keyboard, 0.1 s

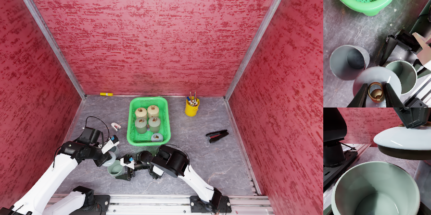R -233 879 258, -98 7 -17, -17 1 99, 81. L -272 780 296, 27 93 25, 67 1 -75, 24. Camera 923, 1 78 62, 100 -1 0

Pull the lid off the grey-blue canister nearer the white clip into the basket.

R> x41 L> d7 r3 w12 x10
